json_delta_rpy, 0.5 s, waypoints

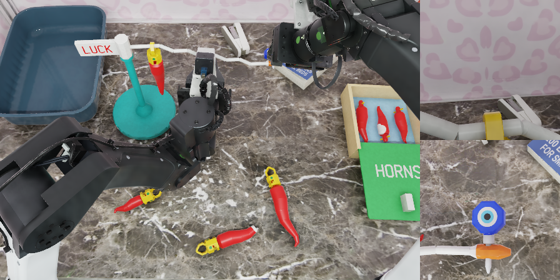R 440 -135 217, 48 23 -84, 7 -97 -23, 45. L 446 13 177, 100 -7 1, -7 -100 -1, 27. Camera -2 3 716, 46 1 -89, 1 -100 0

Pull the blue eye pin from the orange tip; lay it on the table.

{"right": {"position": {"x": -0.2, "y": -0.1, "z": 0.0}, "grip": 0.51}, "left": {"position": {"x": 0.1, "y": 2.1, "z": 4.6}, "rotation": {"roll": 4.5, "pitch": 0.5, "yaw": 8.3}, "grip": 0.00}}
